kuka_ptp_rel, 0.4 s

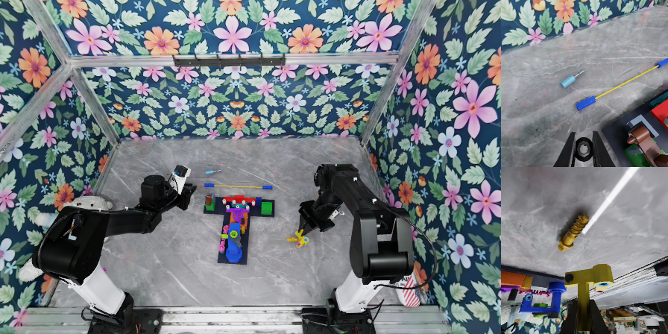R joints 2 96 69 -76 -26 59, 235 -224 105, -25 42 -87, -87 -50 0, 10. L joints -13 98 39 31 17 9, 418 157 90, 74 -48 -47, -54 -84 0, 17. Camera -119 -67 883, 62 1 -78, 0 -100 -1

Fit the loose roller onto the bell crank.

R: GRIP(0.0)
L: PTP_REL {A1 -4.16, A2 -7.25, A3 2.07, A4 -8.42, A5 -1.72, A6 -1.29}
L: GRIP(1.8)
